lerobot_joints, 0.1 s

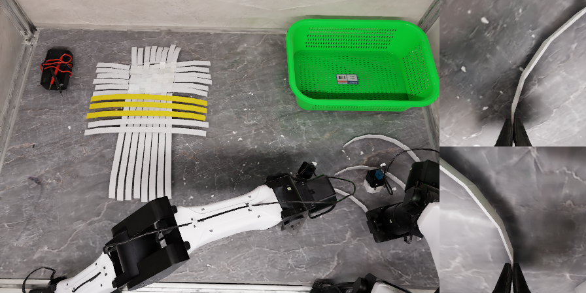R joints -24 73 32 -46 -2 -37, 169 -376 22, 7 0 -100, 22 -98 1, 1. L joints -68 135 109 -53 -7 -33, 206 -153 19, 20 -12 -97, -55 -83 -1, 1. Camera 4 -2 859, 40 -1 -92, 0 -100 1
{"right_j1.pos": -24.3, "right_j2.pos": 72.8, "right_j3.pos": 32.2, "right_j4.pos": -46.2, "right_j5.pos": -1.6, "right_j6.pos": -37.0, "right_grip.pos": 1, "left_j1.pos": -67.9, "left_j2.pos": 135.4, "left_j3.pos": 108.9, "left_j4.pos": -52.8, "left_j5.pos": -7.4, "left_j6.pos": -33.5, "left_grip.pos": 1}

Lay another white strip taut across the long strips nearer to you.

{"right_j1.pos": -9.2, "right_j2.pos": 64.5, "right_j3.pos": 36.2, "right_j4.pos": -50.3, "right_j5.pos": -1.3, "right_j6.pos": -29.0, "right_grip.pos": 0, "left_j1.pos": -63.9, "left_j2.pos": 120.5, "left_j3.pos": 89.3, "left_j4.pos": -43.1, "left_j5.pos": -12.6, "left_j6.pos": -23.7, "left_grip.pos": 0}
